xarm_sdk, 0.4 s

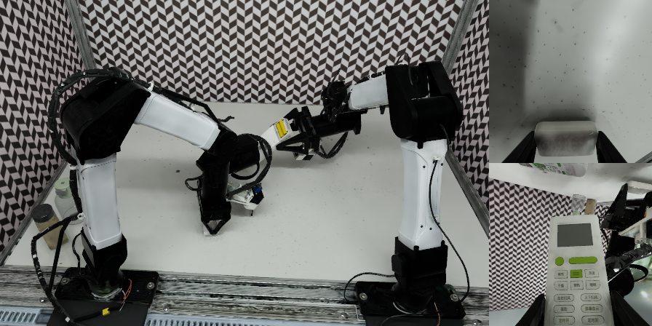R 334 -42 161, -22 96 -17, -94 -25 -22, 54. L 176 110 23, -5 10 -99, -96 -27 2, 53. Camera -393 4 707, 75 4 -66, 5 -100 0
right.set_servo_cartesian([333.8, -41.6, 161.2, -129.0, 73.9, -25.0])
right.set_gripper_position(494)
left.set_servo_cartesian([176.0, 110.1, 23.5, 178.7, 6.3, -74.7])
left.set_gripper_position(486)

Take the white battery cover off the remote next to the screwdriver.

right.set_servo_cartesian([333.8, -41.6, 161.3, -129.0, 73.9, -25.0])
right.set_gripper_position(117)
left.set_servo_cartesian([183.1, 87.0, 21.0, 179.1, 0.8, -74.7])
left.set_gripper_position(429)
